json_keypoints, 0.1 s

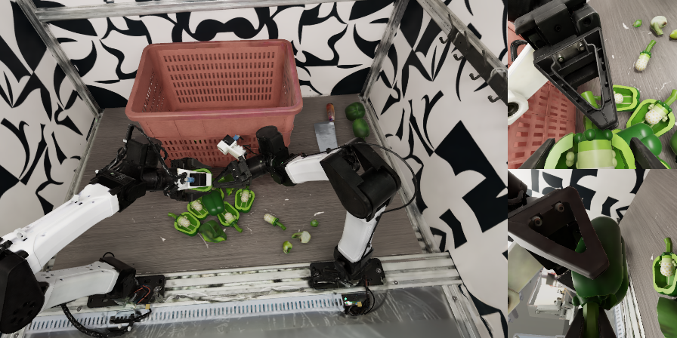R 223 36 190, -33 94 -9, 32 2 -95, 11. L 236 69 190, 27 -79 -55, -84 8 -53, 65. Camera -186 -45 841, 57 -3 -82, -7 -100 -2
{"right": {"points": [262.5, -77.1, 201.1, 218.4, 35.6, 204.8, 228.5, 36.2, 175.5]}, "left": {"points": [204.0, 164.1, 255.9, 200.3, 72.3, 167.7, 272.3, 65.6, 213.0]}}

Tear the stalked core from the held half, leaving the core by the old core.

{"right": {"points": [261.3, -79.6, 205.6, 211.1, 29.8, 209.8, 216.9, 31.4, 190.8]}, "left": {"points": [204.5, 164.0, 256.7, 201.1, 71.8, 169.7, 270.4, 64.6, 213.7]}}
